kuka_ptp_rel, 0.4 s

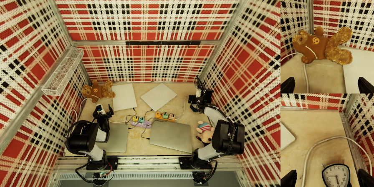R joints -12 88 56 -4 1 -10, 438 -400 154, 77 -19 -60, -13 -98 15, 93. L joints -3 91 10 79 -22 -5, 356 344 138, 95 30 -5, 30 -95 7, 93. Camera -123 57 890, 63 0 -77, -1 -100 0

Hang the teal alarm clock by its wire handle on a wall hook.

R: PTP_REL {A1 -4.61, A2 24.30, A3 34.45, A4 -35.43, A5 -1.77, A6 -6.49}
